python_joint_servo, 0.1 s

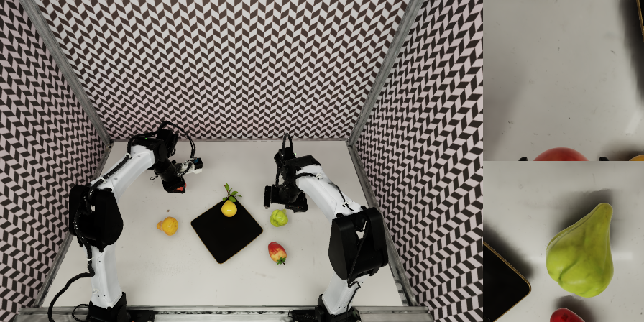R joints 16 99 81 -66 -7 22, 321 -189 113, 5 12 -99, -10 -99 -12, 91. L joints -14 118 104 -67 11 52, 412 166 108, 9 -23 -97, -92 -38 0, 40. Camera -112 -58 886, 64 0 -77, 0 -100 0
right.servo_j([0.283, 1.736, 1.418, -1.150, -0.114, 0.389])
right.gripper.move(0.091)
left.servo_j([-0.249, 2.053, 1.820, -1.172, 0.183, 0.905])
left.gripper.move(0.040)

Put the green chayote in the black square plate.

right.servo_j([0.250, 1.712, 1.389, -1.160, -0.167, 0.309])
right.gripper.move(0.092)
left.servo_j([-0.250, 2.060, 1.823, -1.172, 0.186, 0.907])
left.gripper.move(0.000)
